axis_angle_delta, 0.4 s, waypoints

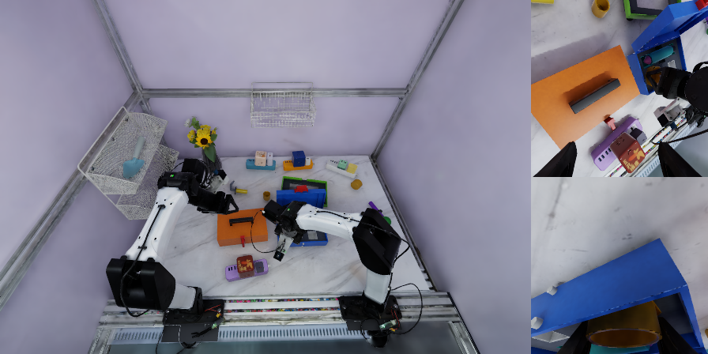R 257 -46 50, 25 -11 -96, 46 89 2, 55. L 277 186 220, 17 -55 -82, -34 -81 47, 70. Camera -128 63 874, 64 -1 -77, -2 -100 0

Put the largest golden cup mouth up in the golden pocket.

right position: -0.1 0.1 -0.1; rotation: -0.30 -0.90 -0.31 0.4; gripper: 6.8
left position: 0.0 0.0 0.0; rotation: 0.57 -0.82 -0.02 0.2; gripper: 7.1
